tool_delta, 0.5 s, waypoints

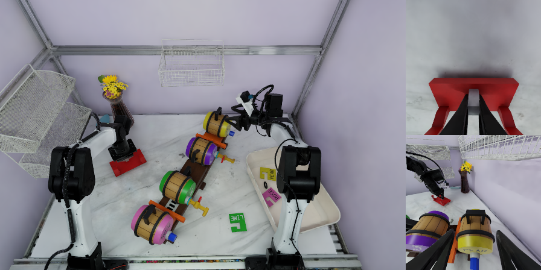R 118 661 661, -86 25 44, 45 1 89, 68. L -351 846 565, -12 98 17, 84 1 55, 16. Camera 884, 0 77 64, 100 0 0

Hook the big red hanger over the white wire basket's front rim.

R500500500500500500501 L506545401489529507484
